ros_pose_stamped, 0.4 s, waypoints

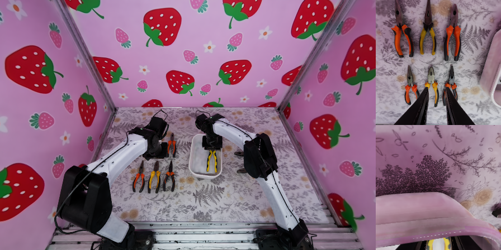R 420 -76 18, 8 -16 -98, -14 -98 14, 37. L 331 204 117, 25 0 -97, -1 -100 0, 30. Camera -49 63 797, 64 0 -77, -1 -100 -1
right_pose: {position: {x: 0.4198, y: -0.0756, z: 0.0185}, orientation: {x: 0.994, y: -0.067, z: 0.047, w: 0.075}}
right_gripper: {position: 0.0370}
left_pose: {position: {x: 0.3311, y: 0.2041, z: 0.1168}, orientation: {x: -0.992, y: 0.006, z: -0.127, w: 0.002}}
left_gripper: {position: 0.0301}

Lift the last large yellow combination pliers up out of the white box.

right_pose: {position: {x: 0.4268, y: -0.0756, z: 0.0083}, orientation: {x: 0.994, y: -0.069, z: 0.063, w: 0.064}}
right_gripper: {position: 0.0000}
left_pose: {position: {x: 0.3309, y: 0.2041, z: 0.1218}, orientation: {x: -0.991, y: 0.009, z: -0.133, w: 0.000}}
left_gripper: {position: 0.0708}
